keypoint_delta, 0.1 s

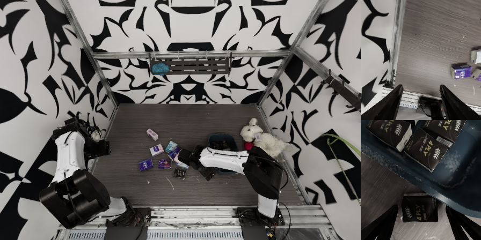R 140 772 285, 34 91 25, 61 0 -79, 86. L -389 640 297, -2 99 14, 97 -1 25, 67. Camera 801, 0 78 63, 100 0 0

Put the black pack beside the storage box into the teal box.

R500515501500500496496501511 L500500500505499502496500499
